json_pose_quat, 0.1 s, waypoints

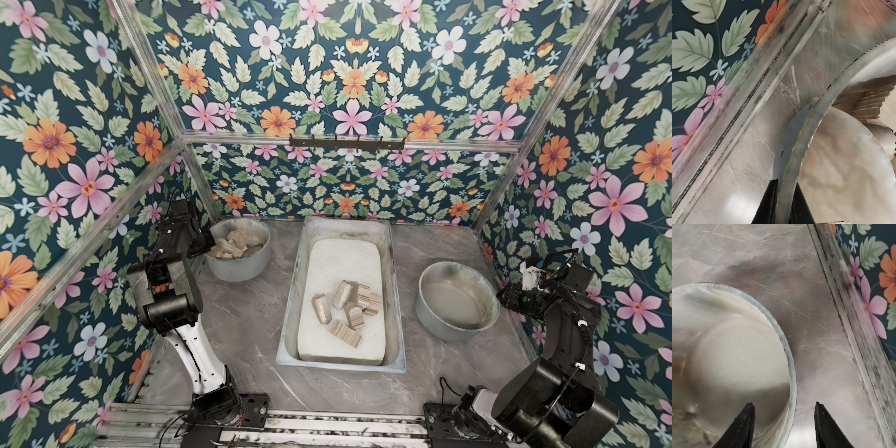R 269 -448 182, 56 -1 -83, -26 -95 -17, 39. L 435 506 130, 39 19 -90, 55 -83 6, 8. Camera -118 34 865, 69 2 -72, 4 -100 1
{"right": {"position": [0.269, -0.448, 0.182], "rotation": [0.042, -0.943, 0.151, -0.292], "gripper": 0.039}, "left": {"position": [0.435, 0.506, 0.130], "rotation": [0.037, -0.932, -0.287, -0.220], "gripper": 0.008}}

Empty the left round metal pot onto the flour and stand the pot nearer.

{"right": {"position": [0.269, -0.447, 0.182], "rotation": [0.040, -0.945, 0.149, -0.289], "gripper": 0.040}, "left": {"position": [0.438, 0.496, 0.183], "rotation": [0.013, -0.935, -0.254, -0.248], "gripper": 0.000}}
